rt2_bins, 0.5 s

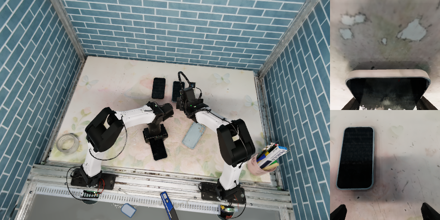R 443 -122 72, 69 0 -72, 1 -100 1, 93. L 220 33 15, -22 -8 -97, 36 -93 0, 71. Camera -128 -24 988, 48 3 -88, 10 -100 2

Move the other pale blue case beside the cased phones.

0 126 127 128 127 128 126 0 122 138 171 136 136 131 91
